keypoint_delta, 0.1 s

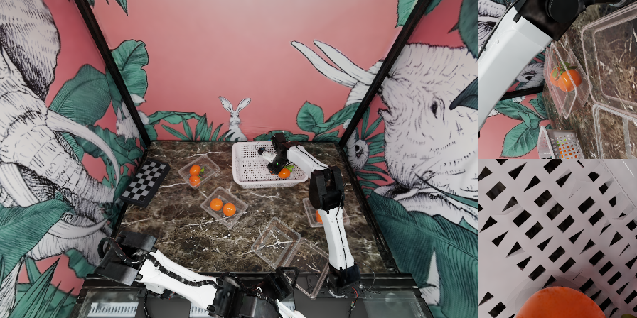R 193 846 644, -11 95 28, 63 -15 76, 44. L 159 693 122, 79 36 49, -31 93 -18, 79. Camera 882, 1 77 64, 100 -1 0

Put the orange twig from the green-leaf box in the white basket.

R500499500477504467521496524 L500500500499504499501495501
